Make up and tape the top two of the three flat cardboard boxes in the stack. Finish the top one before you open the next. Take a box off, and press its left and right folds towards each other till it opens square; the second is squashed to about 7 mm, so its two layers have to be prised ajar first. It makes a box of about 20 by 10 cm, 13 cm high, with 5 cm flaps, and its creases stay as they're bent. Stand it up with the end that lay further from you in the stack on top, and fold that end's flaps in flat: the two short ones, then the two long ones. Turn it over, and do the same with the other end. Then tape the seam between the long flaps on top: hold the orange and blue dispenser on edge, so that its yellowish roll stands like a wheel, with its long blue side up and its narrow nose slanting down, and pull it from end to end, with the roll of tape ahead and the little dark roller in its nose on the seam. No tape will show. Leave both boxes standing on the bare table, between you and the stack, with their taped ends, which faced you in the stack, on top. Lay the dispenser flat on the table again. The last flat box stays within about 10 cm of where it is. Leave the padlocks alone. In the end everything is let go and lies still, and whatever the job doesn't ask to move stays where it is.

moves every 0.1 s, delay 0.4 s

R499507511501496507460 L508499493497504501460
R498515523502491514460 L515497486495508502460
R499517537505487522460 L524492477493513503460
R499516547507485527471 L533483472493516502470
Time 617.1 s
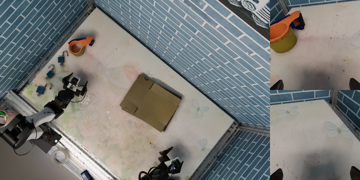C585 R564819184574542553559498419092 L423822294537544582586518452093

R498515552509484533481 L540477466492519502479
R495517554510483538495 L543476461490522503494
R491517552510483543500 L546476455489524505500
R487515550510482547500 L547474453489526505500
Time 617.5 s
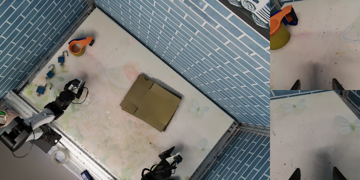C585 R564823191563550559565507425036 L426823290541549577582518445037

R484510546511483550500 L548479450488526507500
R482506541511484552500 L546483449488527508500
R481501534510485552500 L546481450489526507500
R482496529509486551500 L545480452489526506500
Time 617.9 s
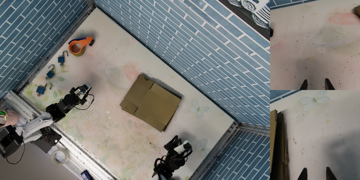C585 R567826209534560572569537437024 L441814279555555563568514428024

R485492522507488546500 L541481457490523505500
R487490516506490541500 L537480462492521504500
R488491509505492534500 L529483468494517503500
R490493505504493529500 L524485473495514502500
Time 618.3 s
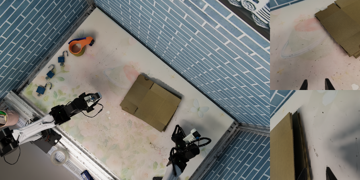C585 R568827224497558582552570452024 L457806265566563541546509412024

R491493503503494523500 L518488479496511501500
R493492503503495518500 L516488484497509500500
R494491501503496513500 L512488489498507499500
R495490501503497509500 L510487492499505498500
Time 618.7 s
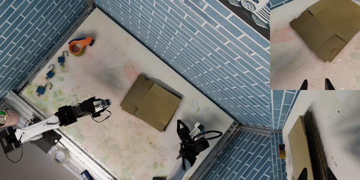C585 R568825231473547584529587461024 L469800256570567524529504404024

R497494500502497506500 L508488493500504498500
R498497499501498505500 L507490494501503498500
R498498498501498504500 L507491495501503498500
R497500498501498504500 L506491496501503498500
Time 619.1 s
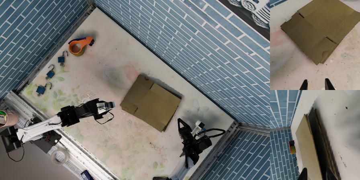C585 R568823233465541584519591464024 L472798252571568518524501403024

R497501498501498504500 L506491497500503498500
R497500498501498504500 L506491497500503498500
R498500498501498504500 L505492497500503498500
R498500499 L503496497
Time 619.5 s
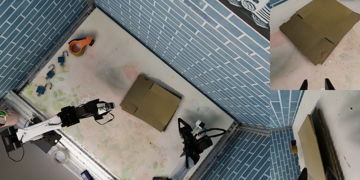C585 R568822233464540584518592464024 L473797252571568517523501403024

L501500497
L501500498
hold
hold
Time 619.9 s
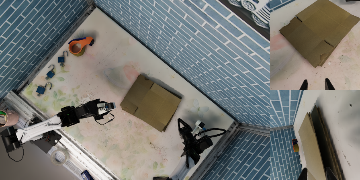C585 R568822233462538584515592465024 L474795252573567517521501402024

hold
hold
R499492506505502496500
R498484511510503493500
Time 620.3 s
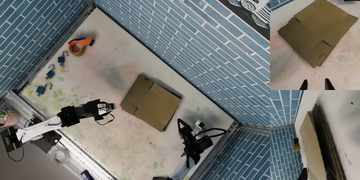C585 R567822232461538584515593465024 L474795251573567515520501402024

R492498510510505497500
R489504508509505500500
R488499507509504500500
R490494506508503500500
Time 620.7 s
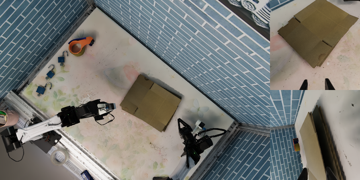C585 R567823233462537585516593467024 L474795251573567515520501402024

R495488506507503499500
R498485506506502498500
R497486505503502499500
R496488503
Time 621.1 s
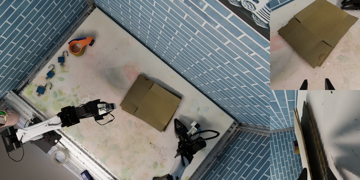C585 R564831232465532588510595469024 L474795251573567515520501402024

R495489503
R496489503
R496489503
R496489503
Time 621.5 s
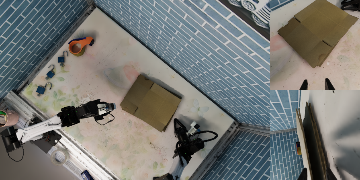C585 R564830232466529590509596472024 L474795251573567515520501402024

R496488503
R496489503
R499489503
R502491502
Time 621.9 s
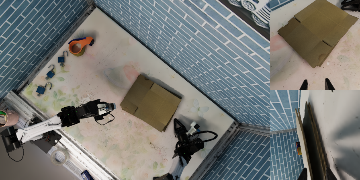C585 R563830232467529590509596473024 L474795251573567515520501402024

R504495501
R503500500
R503502499
R502502499
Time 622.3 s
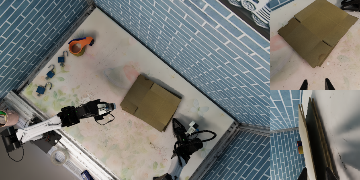C585 R561828233466528590509596473024 L474795251573567515520501402024

R502502499
R501502499
R501502499
R501502499
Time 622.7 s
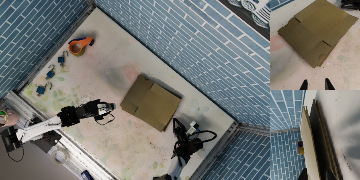C585 R562827233467528590510596474024 L474795251573567515520501402024

hold
R491501505500497501500
R481501511500495501500
R473499517501493501500 L500500498
R467496522502491501500 L501500496500502500500
R475486517507494502500 L489497501500507498500
R486477510512497504500 L478493506499511496500
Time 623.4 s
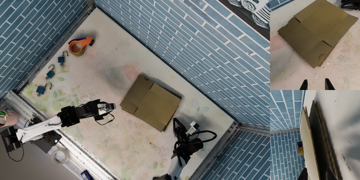C585 R562827234467528590510596474024 L474795251573567515520501402024

R494474503513499505500 L466488514499515494500
R496471502513498506500 L458485519498517493500
R497473502510498504500 L464485518498519492500
R497479500507497502500 L471488514497520493500
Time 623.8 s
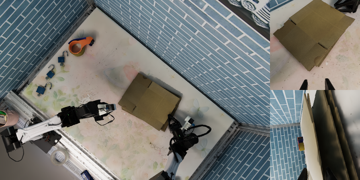C585 R554826239461526588510597476024 L474795251574566513517500401024

R497485496504497499500 L473487509496522492500
R498486492503497496500 L474483507496523491500
R495477485505496489476 L470481509495524489500
R494469478508495482476 L468481509494525488500
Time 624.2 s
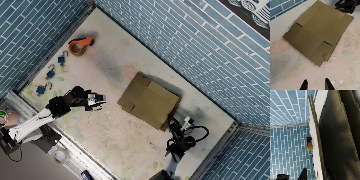C585 R553821240461516591505599485024 L463790262579561505508498400024

R494466475509495478492 L470481508494523488500
R493468476510494478500 L473482504493521489500
R488472477510492478500 L478483496493520490500
R484476476511491478500 L482483494492518490500
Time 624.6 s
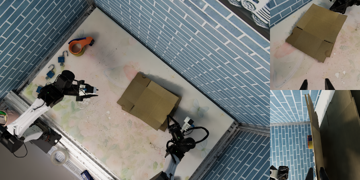C585 R551817238460515590509599488005 L455784271583555492492497400024

R470472471515487474498 L493482483492517489500
R459466466519484470498 L503481475491516489500
R447462465521480469498 L512477461492514488500
R440461467522478469498 L519474454493513488500
